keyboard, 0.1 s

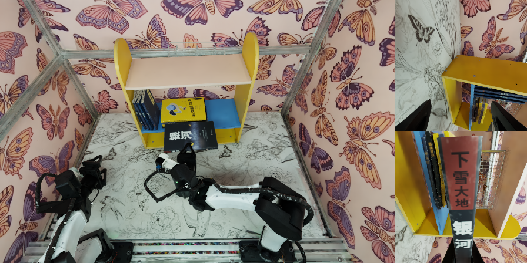R -44 639 448, 5 5 100, 0 -100 5, 13. L -411 728 427, 8 31 95, 2 -95 31, 75. Camera 882, -1 77 64, 100 1 0

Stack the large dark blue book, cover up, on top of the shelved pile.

R> a3 f1 w1 x13 L> x1
